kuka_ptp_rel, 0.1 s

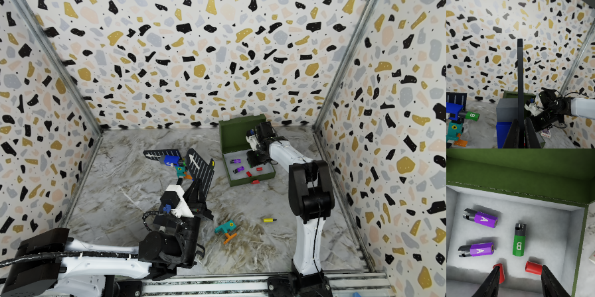R joints 10 119 88 -35 -5 -11, 482 -210 83, 42 15 -90, 36 -93 1, 45. L joints -81 83 41 75 -67 10, 202 7 350, 96 -17 21, -23 -91 34, 5. Camera -119 -55 884, 64 -2 -77, -3 -100 0

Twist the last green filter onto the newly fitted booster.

R: PTP_REL {A1 -0.13, A2 0.02, A3 0.04, A4 0.17, A5 -0.15, A6 -0.35}
R: GRIP(44.0)
L: PTP_REL {A1 0.53, A2 0.86, A3 1.44, A4 0.43, A5 -0.32, A6 -3.04}
L: GRIP(0.0)
